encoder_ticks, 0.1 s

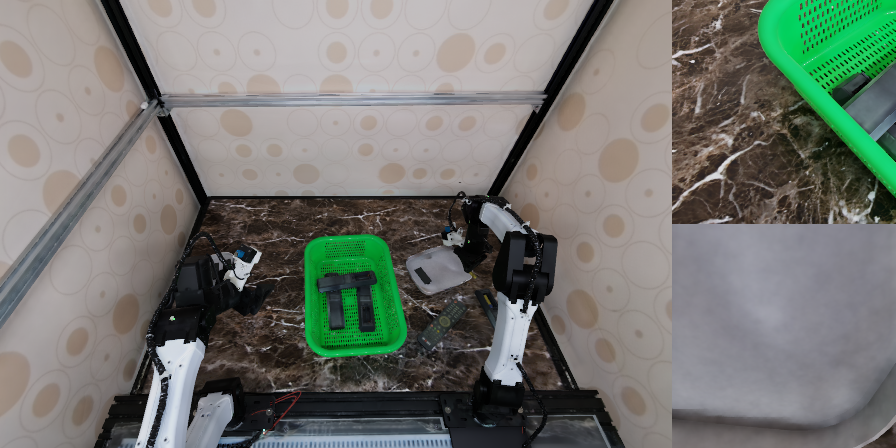R joints -7 129 106 -77 7 -37, 385 -372 53, -20 -10 -97, 52 -86 -2, 9. L joints 7 45 44 -41 32 27, 248 245 223, 68 -46 -57, -56 -83 0, 72. Camera -129 65 881, 65 -1 -76, -1 -100 1
1969,3514,3252,1167,2127,1622,9,2125,2566,2545,1579,2412,2353,72

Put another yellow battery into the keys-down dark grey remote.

1904,3331,3053,1307,2070,1660,0,2125,2566,2545,1579,2412,2353,73
